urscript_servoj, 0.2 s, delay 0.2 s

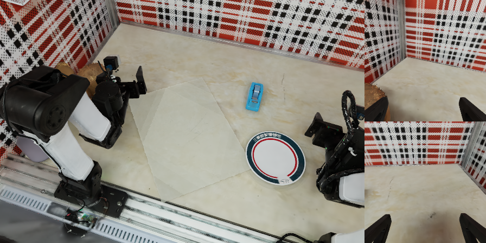R joints 2 91 16 62 6 0, 381 -311 105, 97 -8 -24, -8 -100 1, 93. L joints -4 92 10 80 -18 -5, 361 333 139, 97 26 -4, 26 -96 8, 93. Camera -125 -3 708, 52 16 -84, 29 -96 0
servoj([0.0367, 1.5797, 0.2730, 1.0755, 0.1074, 0.0069]) # right
rq_move(0) # right
servoj([-0.0619, 1.5984, 0.1685, 1.3944, -0.3207, -0.0920]) # left
rq_move(0) # left

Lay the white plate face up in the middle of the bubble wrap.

servoj([-0.0469, 1.3734, 0.2894, 0.6431, -0.1532, 0.1281]) # right
rq_move(58) # right
